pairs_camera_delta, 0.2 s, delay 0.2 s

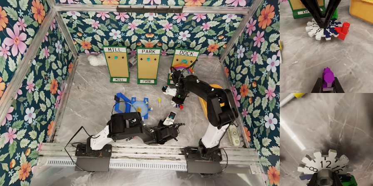R 241 52 1048, 3 45 89, 50 -78 38, 21. L 191 159 1018, 44 -51 74, 87 44 -22, 16. Camera 990, 0 -51 -86

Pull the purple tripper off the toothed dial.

R: position x=-6 y=+21 z=-3 rotation rx=-4.1 ry=-1.4 rz=-0.3 grip=-11 | L: position x=-3 y=-6 z=-11 rotation rx=+2.6 ry=+1.7 rz=-2.7 grip=-6
